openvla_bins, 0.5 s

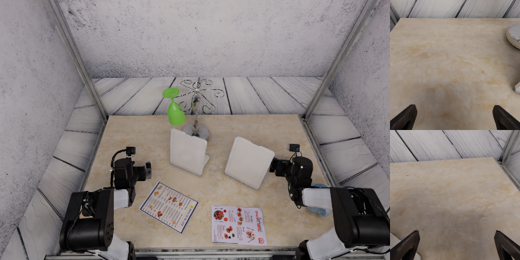R 390 130 955, 6 -40 91, 100 8 -4, 91. L -253 150 957, 0 -33 95, 100 -1 -1, 91. Camera 903, 0 -66 -75

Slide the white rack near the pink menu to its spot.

133 132 99 138 87 108 235 147 112 125 139 173 153 255
